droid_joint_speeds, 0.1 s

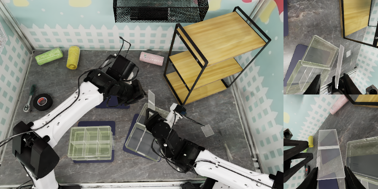R joints 52 70 34 5 31 75, 281 -79 166, 86 27 -43, -19 -61 -77, 44. L joints -38 110 102 -51 22 -54, 342 -33 192, 15 -57 -81, 15 -79 59, 39. Camera -5 -3 863, 47 -5 -88, -2 -100 4

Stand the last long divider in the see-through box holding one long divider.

[-0.01, 0.00, 0.01, -0.02, -0.01, -0.02, 1.00, 0.00, 0.00, 0.00, 0.00, 0.00, 0.00, 0.57]
